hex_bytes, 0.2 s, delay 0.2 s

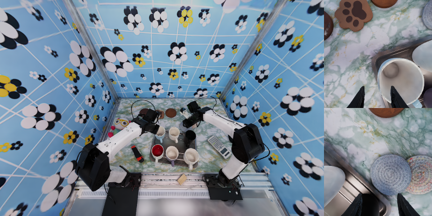R 194 697 409, -21 95 24, 82 4 57, 50. L -60 662 354, 20 89 40, 89 0 -45, 39. Camera 798, 0 77 64, 100 1 0

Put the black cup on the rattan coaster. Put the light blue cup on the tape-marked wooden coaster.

67A8026E478283C90E8E380080080080080080098E
